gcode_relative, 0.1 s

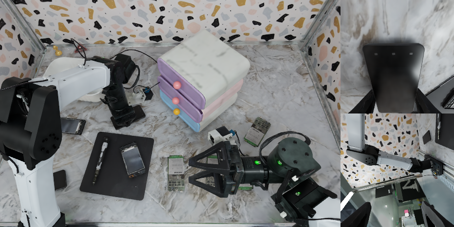R 134 -48 226, -3 100 -4, -26 -4 -97, 71. L 374 177 21, -3 0 -100, -87 -50 3, 56. Camera 7 -5 697, 50 3 -87, 3 -100 -2

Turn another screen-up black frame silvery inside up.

T1 G91 G1 X0.0 Y0.0 Z0.0 A0.0 B0.0 C0.0 S71.6
T2 G91 G1 X-7.7 Y-10.5 Z14.8 A-5.5 B-1.1 C0.1 S15.5
